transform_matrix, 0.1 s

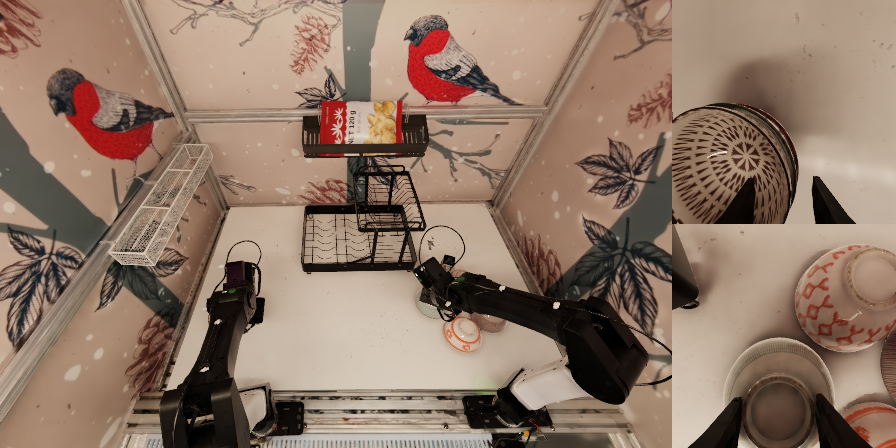R 296 -194 63, 49 -20 -85, -38 -92 0, 47. L 245 376 87, 31 25 -92, 5 -97 -25, 38. Camera -107 112 855, 66 -1 -75, -3 -100 -2
right matrix: 0.785 -0.383 0.486 0.296 -0.325 -0.924 -0.203 -0.194 0.527 0.002 -0.850 0.063; gripper: 0.047
left matrix: 0.950 0.046 0.309 0.245 -0.034 -0.968 0.249 0.376 0.310 -0.248 -0.918 0.087; gripper: 0.038

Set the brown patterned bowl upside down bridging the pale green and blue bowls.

right matrix: 0.791 -0.383 0.478 0.294 -0.322 -0.924 -0.207 -0.195 0.521 0.010 -0.854 0.059; gripper: 0.002
left matrix: 0.949 0.042 0.314 0.246 -0.036 -0.970 0.238 0.375 0.315 -0.237 -0.919 0.085
